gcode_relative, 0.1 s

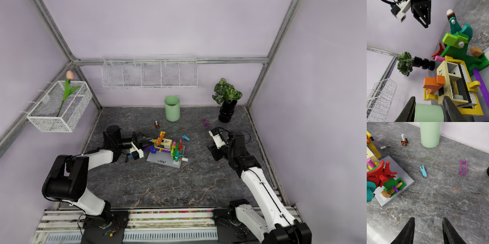R 292 -210 186, 68 41 -61, 52 -85 1, 39. L 329 105 180, 17 -98 -10, -32 4 -95, 34. Camera -117 -55 878, 63 -1 -77, -2 -100 0

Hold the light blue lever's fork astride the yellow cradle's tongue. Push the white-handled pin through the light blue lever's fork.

T1 G91 G1 X11.9 Y8.0 Z-5.1 A-1.2 B1.2 C1.2 S32.5
T2 G91 G1 X1.3 Y0.9 Z2.5 A-0.4 B1.8 C1.9 S29.3
